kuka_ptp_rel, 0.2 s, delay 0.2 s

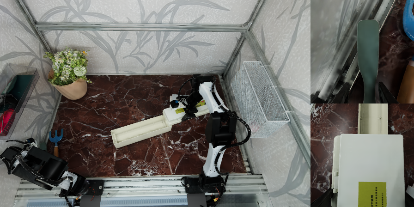R joints 4 114 103 -87 -31 -107, 341 -190 154, -17 49 -85, 95 32 0, 85. L joints 69 82 35 -23 16 38, 143 539 20, 36 19 -91, 46 -89 -1, 43. Camera -136 -26 991, 54 -3 -84, -2 -100 3

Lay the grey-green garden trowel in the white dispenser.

R: GRIP(44.6)
L: PTP_REL {A1 0.08, A2 -0.04, A3 -0.13, A4 -0.11, A5 0.03, A6 0.09}
L: GRIP(42.3)
